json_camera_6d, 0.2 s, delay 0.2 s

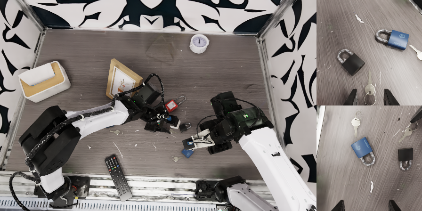R 171 125 652, -18 37 91, -29 -90 31, 54. L 44 90 745, 70 48 52, -38 88 -30, 35. Camera 777, 1 -34 -94
{"right": {"position": [0.171, 0.125, 0.652], "rotation": [-0.939, 0.206, -0.275, -0.290, -0.905, 0.312], "gripper": 0.054}, "left": {"position": [0.044, 0.090, 0.745], "rotation": [0.603, -0.015, -0.798, -0.377, 0.876, -0.301], "gripper": 0.035}}

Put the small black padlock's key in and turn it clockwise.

{"right": {"position": [0.171, 0.125, 0.652], "rotation": [-0.939, 0.207, -0.275, -0.290, -0.906, 0.309], "gripper": 0.055}, "left": {"position": [0.046, 0.091, 0.751], "rotation": [0.606, -0.017, -0.795, -0.375, 0.875, -0.306], "gripper": 0.034}}
